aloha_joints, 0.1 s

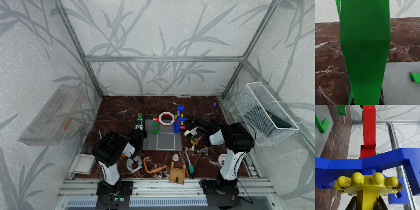R joints 5 113 33 83 -53 -87, 384 -136 139, 54 84 2, -1 -2 100, 24. L joints -28 104 24 59 -25 -7, 379 180 62, 94 -2 -33, -4 -100 -4, 14. Camera -111 61 894, 64 -1 -77, -1 -100 0
[-0.481, 1.814, 0.418, 1.034, -0.442, -0.123, 0.15, 0.081, 1.966, 0.583, 1.445, -0.928, -1.526, 0.26]

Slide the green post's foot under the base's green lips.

[-0.559, 1.817, 0.493, 1.032, -0.531, -0.148, 0.00, 0.081, 1.966, 0.583, 1.445, -0.928, -1.526, 0.00]
